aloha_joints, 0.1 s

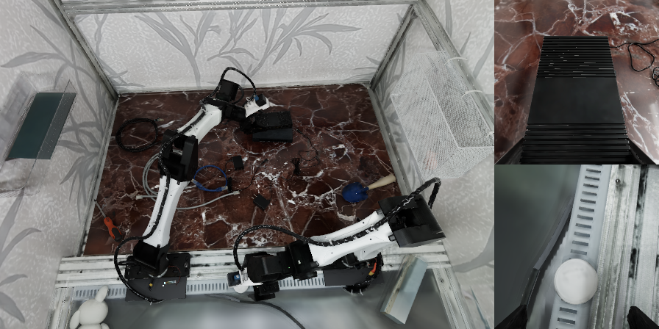R joints 100 80 36 -12 0 0, -59 20 56, -10 55 -83, 98 18 -1, 78. L joints -24 149 128 -33 50 45, 500 -60 74, 3 -85 -52, -100 -5 3, 67. Camera -144 20 939, 47 -1 -88, -4 -100 -1
[-0.421, 2.609, 2.238, -0.572, 0.865, 0.783, 0.72, 1.752, 1.402, 0.636, -0.210, 0.003, 0.002, 0.84]

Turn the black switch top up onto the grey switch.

[-0.417, 2.666, 2.303, -0.617, 0.887, 0.834, 0.27, 1.752, 1.494, 0.648, -0.118, 0.005, -0.001, 0.83]
